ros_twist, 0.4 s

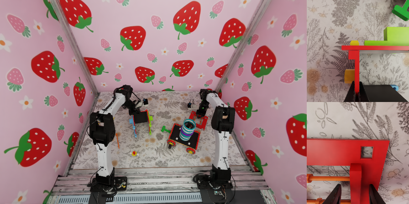R 469 -342 19, -1 -1 -100, 87 -49 0, 41. L 417 146 131, 8 -48 -87, -99 -17 0, 5. Camera -132 66 863, 67 -2 -74, -2 -100 1

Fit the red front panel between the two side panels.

right_twist: {linear: {x: -0.002, y: 0.000, z: -0.001}, angular: {x: 0.00, y: 0.01, z: 0.01}}
right_gripper: {position: 0.000}
left_twist: {linear: {x: 0.000, y: 0.000, z: 0.000}, angular: {x: 0.00, y: 0.00, z: 0.00}}
left_gripper: {position: 0.000}
